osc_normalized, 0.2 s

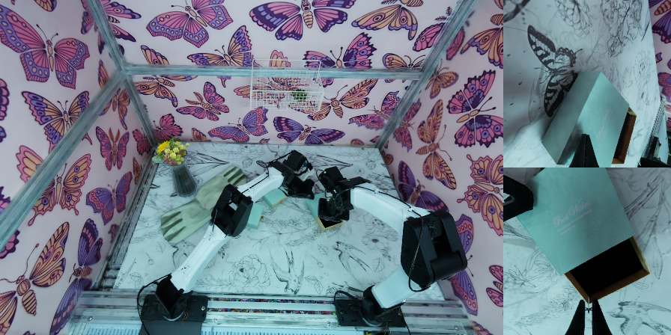R 298 -215 73, 15 -3 -99, -19 -98 1, 9. L 402 -177 49, -9 -73 -68, -42 -59 69, 0. Camera -120 68 861, 64 1 -77, 2 -100 1

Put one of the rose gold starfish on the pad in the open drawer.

[0.005, -0.004, -0.102, -0.002, 0.019, -0.008, 1.00, 0.000, 0.000, 0.000, 0.000, 0.000, 0.000, 1.00]
